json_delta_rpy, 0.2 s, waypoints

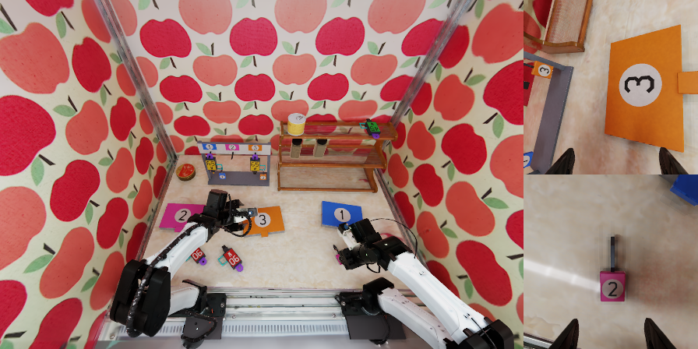R 144 -250 68, 24 9 -97, 32 -95 0, 56. L 301 151 124, 51 -50 -70, -85 -17 -50, 69. Camera -131 77 889, 64 0 -77, -1 -100 0

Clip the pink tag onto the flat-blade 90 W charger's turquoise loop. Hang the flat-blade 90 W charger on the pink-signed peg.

{"right": {"position": {"x": 0.1, "y": -0.2, "z": -0.4}, "rotation": {"roll": 0.1, "pitch": 0.3, "yaw": -0.1}}, "left": {"position": {"x": -33.8, "y": 4.3, "z": -5.5}, "rotation": {"roll": 8.2, "pitch": 4.3, "yaw": -10.8}, "grip": 0.74}}
